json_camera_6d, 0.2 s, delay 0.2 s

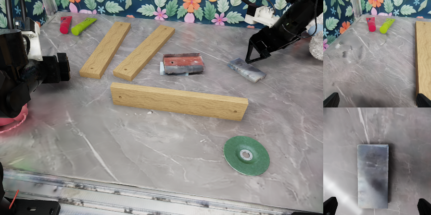R 284 -154 629, -23 40 89, 81 -42 40, 93. L -305 -126 580, -13 -46 88, 99 -4 13, 92. Camera 419, 2 -68 -73
{"right": {"position": [0.284, -0.154, 0.629], "rotation": [-0.534, -0.813, 0.232, 0.815, -0.421, 0.400], "gripper": 0.093}, "left": {"position": [-0.305, -0.126, 0.580], "rotation": [0.023, -0.885, -0.465, 0.991, -0.040, 0.126], "gripper": 0.092}}

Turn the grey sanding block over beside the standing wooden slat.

{"right": {"position": [0.281, -0.113, 0.660], "rotation": [-0.521, -0.812, 0.264, 0.825, -0.400, 0.398], "gripper": 0.093}, "left": {"position": [-0.305, -0.126, 0.580], "rotation": [0.023, -0.885, -0.465, 0.991, -0.040, 0.126], "gripper": 0.092}}
